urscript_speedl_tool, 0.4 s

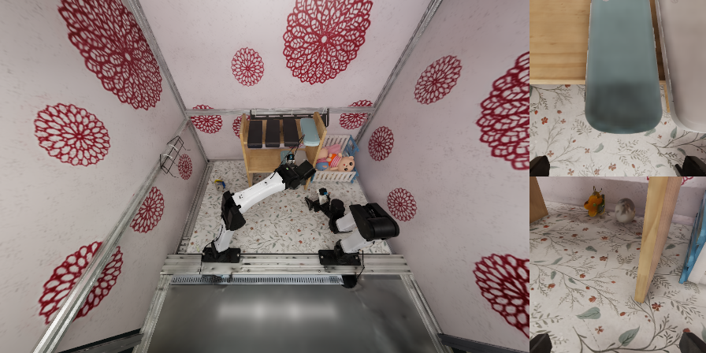R 277 792 476, -41 28 87, 90 1 43, 91. L 114 613 489, 4 70 71, 100 -5 -1, 91. Camera 878, -2 78 63, 100 2 0

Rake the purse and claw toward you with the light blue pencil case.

speedl(in_tool([0.000, 0.000, 0.000, 0.00, 0.00, 0.00]), a=5) # right
rq_move(0) # right
speedl(in_tool([0.012, 0.027, -0.001, 0.02, -0.05, -0.01]), a=5) # left
rq_move(0) # left
